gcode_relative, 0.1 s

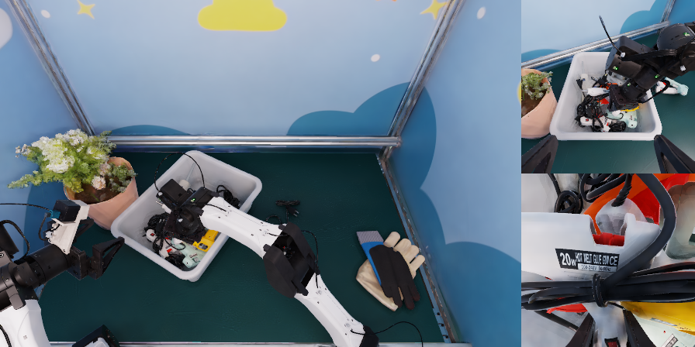R 309 175 98, 16 40 -90, -15 -89 -42, 28. L 188 275 324, 79 -45 -43, -50 -87 1, 91. Camera -136 -52 895, 65 -1 -76, 0 -100 1

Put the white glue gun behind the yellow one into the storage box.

T1 G91 G1 X0.0 Y0.0 Z0.0 A0.0 B0.0 C0.0 S0.0
T2 G91 G1 X0.0 Y0.0 Z0.0 A0.0 B0.0 C0.0 S91.6
